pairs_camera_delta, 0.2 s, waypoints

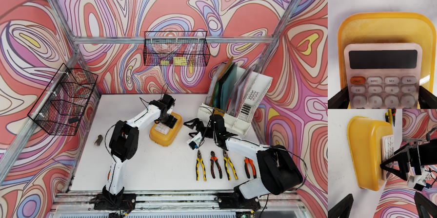R 140 116 879, -77 -7 64, -39 -74 -55, 90. L 15 83 966, 18 36 91, 87 38 -32, 90. Camera 885, -1 -63 -78

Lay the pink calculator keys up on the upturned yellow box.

R: position x=+0 y=+0 z=+0 rotation rx=+0.0 ry=+0.0 rz=+0.0 grip=+1 | L: position x=-2 y=+0 z=-7 rotation rx=-0.9 ry=-0.2 rz=+0.2 grip=+1
